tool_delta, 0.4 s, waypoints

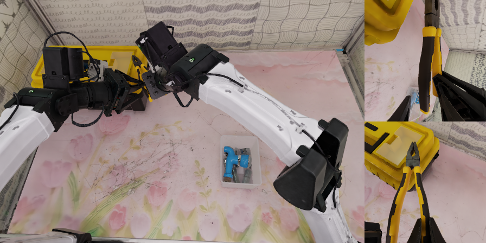R -96 481 409, -36 74 56, 87 6 49, 12. L -150 472 374, 64 57 52, 51 -81 27, 41. Camera 703, -6 86 50, 100 7 0

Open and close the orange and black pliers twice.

R500500500499501501488 L510499521500504499499
